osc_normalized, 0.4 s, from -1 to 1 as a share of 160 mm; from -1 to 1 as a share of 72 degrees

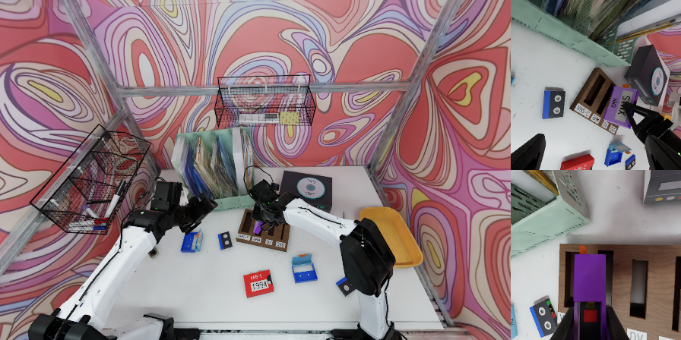R 382 7 113, 46 21 -86, -18 -93 -32, 22. L 328 197 216, 56 -39 -73, 31 -71 63, 89. Camera -89 3 843, 70 3 -71, 1 -100 -3

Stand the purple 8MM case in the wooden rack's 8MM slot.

[-0.002, 0.004, 0.009, 0.001, -0.004, 0.004, 1.00, -0.003, -0.006, 0.004, -0.004, 0.002, -0.004, -0.99]
